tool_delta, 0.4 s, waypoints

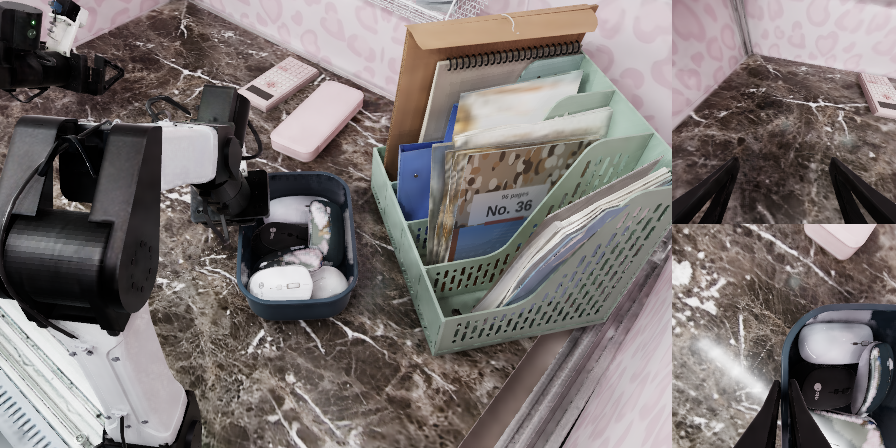R -131 630 567, 6 90 43, 100 -9 5, 6. L -434 616 919, 42 48 77, 90 -7 -44, 89. Camera 691, 1 75 66, 100 -1 0

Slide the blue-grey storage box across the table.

R450484476509501486494 L500500500
